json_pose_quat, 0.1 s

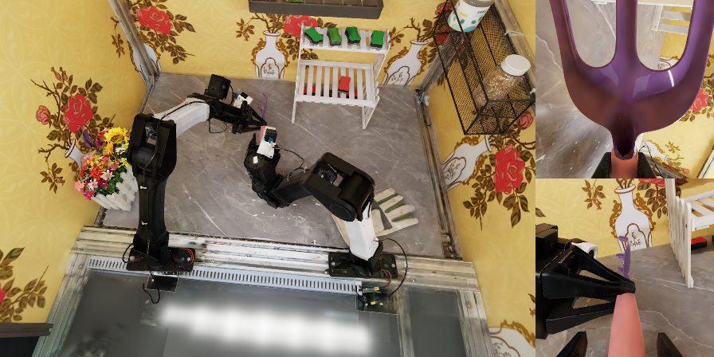R 373 7 133, 99 3 -12, 0 -96 -27, 49. L 437 12 125, 1 -89 -46, 12 -46 88, 18. Camera -171 -36 897, 46 2 -89, 3 -100 -1
{"right": {"position": [0.373, 0.007, 0.133], "rotation": [0.101, -0.745, 0.090, -0.654], "gripper": 0.049}, "left": {"position": [0.437, 0.012, 0.125], "rotation": [0.519, 0.853, 0.055, -0.027], "gripper": 0.018}}

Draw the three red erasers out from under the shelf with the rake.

{"right": {"rotation": [0.101, -0.744, 0.091, -0.654], "gripper": 0.044}, "left": {"gripper": 0.004}}
